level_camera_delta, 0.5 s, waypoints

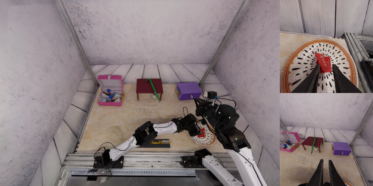R 328 528 394, -16 20 97, 99 0 17, 13. L 435 834 331, 87 49 -8, 0 -16 -99, 29. Camera 902, -2 76 65, 100 2 0

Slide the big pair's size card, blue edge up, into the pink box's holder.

R500500500500500500499 L461428506496494488501
